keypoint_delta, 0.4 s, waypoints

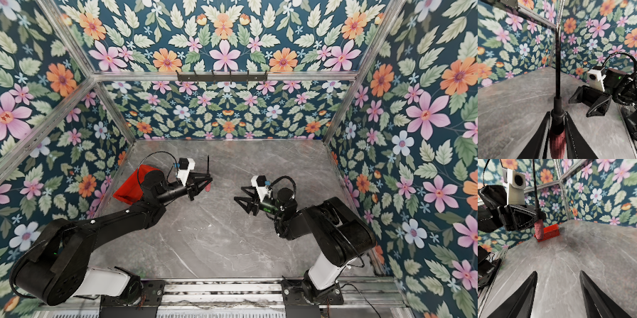R 6 660 359, -90 7 43, 42 30 85, 58. L -119 592 389, 87 10 48, 49 -24 -84, 20. Camera 804, 0 77 63, 100 0 0

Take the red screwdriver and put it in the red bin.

R566490489497498487496498498 L392487521458620489474610454
